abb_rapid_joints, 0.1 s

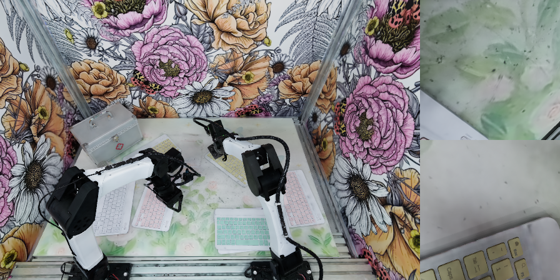R joints 23 131 97 -24 10 -12, 520 -115 26, 54 3 -84, 46 -85 27, 39. L joints -38 104 74 -63 20 7, 212 65 75, -25 -24 -94, -66 -67 35, 41. Camera -147 -66 877, 65 0 -76, -1 -100 0
T_ROB_R: MoveAbsJ [23.2,131.1,96.6,-23.9,10.2,-12.4], vmax, fine, tool0;
T_ROB_R: g_MoveTo 38.9;
T_ROB_L: MoveAbsJ [-37.8,104.0,74.0,-62.5,20.0,6.5], vmax, fine, tool0;
T_ROB_L: g_MoveTo 41.2;

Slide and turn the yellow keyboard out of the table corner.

T_ROB_R: MoveAbsJ [25.8,128.6,90.2,-27.3,6.2,-15.0], vmax, fine, tool0;
T_ROB_R: g_MoveTo 39.7;
T_ROB_L: g_MoveTo 40.4;
